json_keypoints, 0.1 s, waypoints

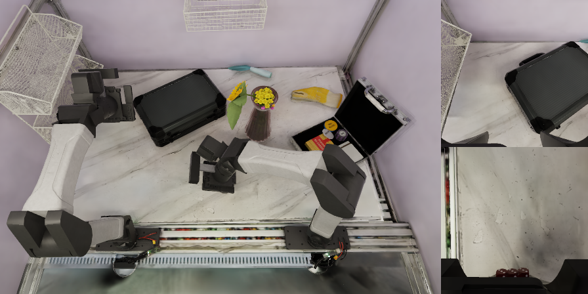R 162 -15 62, 0 32 -95, 100 -2 -1, 44. L 339 308 230, 74 2 -67, 2 -100 -1, 74. Camera -144 -16 887, 48 2 -88, -1 -100 -2
{"right": {"points": [162.0, -53.2, 175.7, 129.8, -14.7, 62.1, 193.6, -15.7, 61.6]}, "left": {"points": [250.3, 305.4, 310.7, 340.2, 261.0, 229.9, 338.4, 355.0, 230.9]}}

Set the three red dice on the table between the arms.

{"right": {"points": [165.1, -13.4, 177.1, 137.2, 27.4, 63.9, 195.4, 25.9, 64.0]}, "left": {"points": [250.3, 305.4, 310.5, 340.2, 261.1, 229.5, 338.3, 355.1, 230.5]}}
